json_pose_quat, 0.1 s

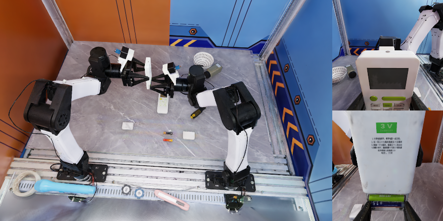R 350 35 183, 0 100 0, 100 0 -3, 43. L 352 60 247, -1 -100 0, -100 1 3, 54. Camera -162 -40 842, 50 2 -86, 6 -100 1
{"right": {"position": [0.350, 0.035, 0.183], "rotation": [0.508, -0.506, -0.494, -0.491], "gripper": 0.043}, "left": {"position": [0.352, 0.060, 0.247], "rotation": [0.510, 0.507, -0.494, 0.489], "gripper": 0.054}}

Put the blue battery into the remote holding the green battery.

{"right": {"position": [0.347, 0.036, 0.184], "rotation": [0.513, -0.502, -0.498, -0.487], "gripper": 0.060}, "left": {"position": [0.352, 0.060, 0.246], "rotation": [0.508, 0.507, -0.494, 0.490], "gripper": 0.013}}
